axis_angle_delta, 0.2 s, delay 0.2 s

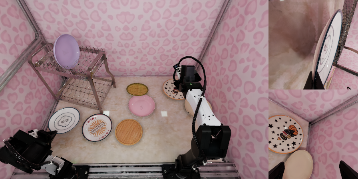R 451 -384 272, 74 -42 -53, 8 -73 68, 94. L 208 438 65, 77 -29 -57, 54 -17 82, 6. Camera -130 -52 873, 64 0 -77, -1 -100 -1

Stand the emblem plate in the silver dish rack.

right rotation: -0.57 0.39 -0.72 0.1
left position: 0.2 0.5 1.1; rotation: 0.84 -0.54 -0.05 2.0; gripper: 0.0
